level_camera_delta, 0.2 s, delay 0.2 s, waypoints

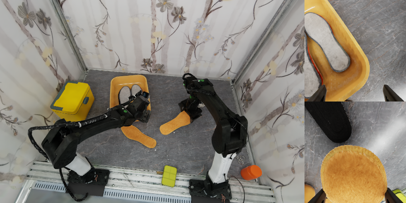R 206 760 432, -5 100 -5, 54 -1 -84, 78. L -41 757 457, 24 76 60, 90 5 -42, 77. Camera 892, 2 82 57, 100 -2 0

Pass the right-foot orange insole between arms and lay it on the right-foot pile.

R500500500499500501483 L600470410494561498504
